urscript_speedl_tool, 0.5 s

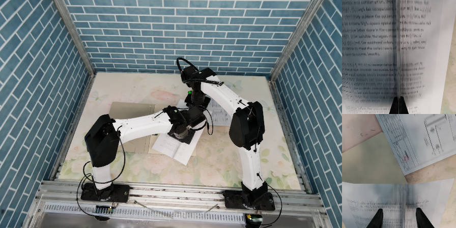R 115 767 554, 5 99 15, 89 2 -46, 41. L 47 787 416, 14 95 29, 88 1 -47, 2. Camera 906, -1 82 57, 100 1 0

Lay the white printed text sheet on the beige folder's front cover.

speedl(in_tool([0.028, 0.057, -0.057, -0.06, 0.17, 0.02]), a=5) # right
rq_move(78) # right
speedl(in_tool([0.031, -0.150, -0.008, 0.08, -0.09, -0.26]), a=5) # left
rq_move(255) # left
